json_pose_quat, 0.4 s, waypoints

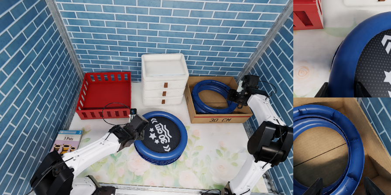R 517 -437 169, 56 -20 -80, -34 -94 0, 57. L 291 127 130, 58 -10 -81, 0 -99 12, 37. Camera -76 72 885, 62 1 -79, 5 -100 3
{"right": {"position": [0.517, -0.437, 0.169], "rotation": [0.055, 0.935, -0.165, 0.309], "gripper": 0.057}, "left": {"position": [0.291, 0.127, 0.130], "rotation": [0.056, 0.951, 0.017, 0.304], "gripper": 0.037}}

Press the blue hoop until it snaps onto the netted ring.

{"right": {"position": [0.515, -0.437, 0.169], "rotation": [0.054, 0.935, -0.165, 0.310], "gripper": 0.058}, "left": {"position": [0.293, 0.128, 0.140], "rotation": [0.064, 0.945, 0.017, 0.322], "gripper": 0.000}}
